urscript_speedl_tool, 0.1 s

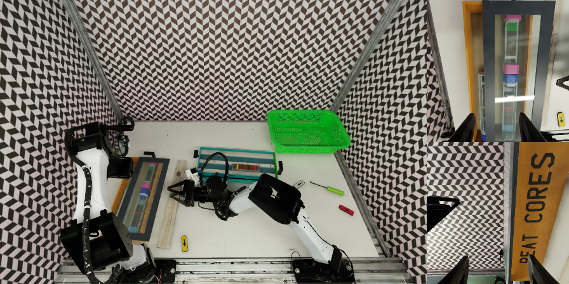R -156 781 384, -100 3 9, 2 100 -2, 58. L -314 668 402, 1 97 26, 100 1 -7, 44. Camera 883, 0 77 63, 100 -1 0

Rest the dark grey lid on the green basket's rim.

speedl(in_tool([-0.003, 0.023, 0.018, 0.00, 0.00, 0.00]), a=5) # right
rq_move(99) # right
speedl(in_tool([0.000, 0.000, 0.000, 0.00, 0.00, 0.00]), a=5) # left
rq_move(132) # left
